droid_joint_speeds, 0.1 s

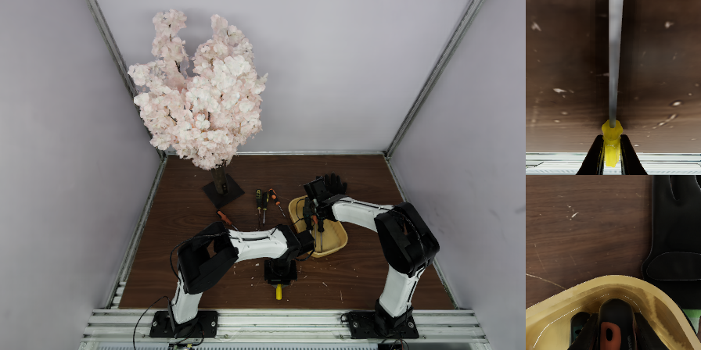R joints 28 108 64 -14 20 29, 416 -150 47, 57 -7 -82, -12 -99 0, 30. L joints -62 112 73 -57 12 -62, 116 10 26, -26 1 -97, 0 -100 -1, 15. Camera -116 65 881, 64 0 -77, 0 -100 0

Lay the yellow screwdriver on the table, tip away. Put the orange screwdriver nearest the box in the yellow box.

[0.00, 0.00, 0.00, 0.00, 0.00, 0.00, 0.84, 0.00, 0.01, 0.00, 0.02, -0.01, -0.01, 1.00]
